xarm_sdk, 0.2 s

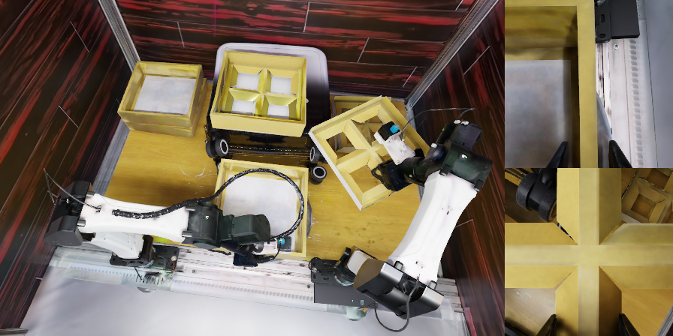R 224 -339 282, 46 23 -86, 52 -85 5, 45. L 16 -56 156, -2 -56 -82, -100 3 0, 32. Camera -132 -25 914, 46 3 -89, 8 -100 1
right.set_servo_cartesian([224.4, -339.1, 281.7, 176.7, -30.8, 33.2])
right.set_gripper_position(409)
left.set_servo_cartesian([15.6, -56.4, 156.2, 179.9, -34.4, -91.8])
left.set_gripper_position(287)

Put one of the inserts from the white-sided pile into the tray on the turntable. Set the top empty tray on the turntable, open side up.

right.set_servo_cartesian([221.1, -334.8, 282.4, 176.4, -30.6, 33.8])
right.set_gripper_position(305)
left.set_servo_cartesian([17.6, -51.1, 183.6, 179.2, -34.4, -91.5])
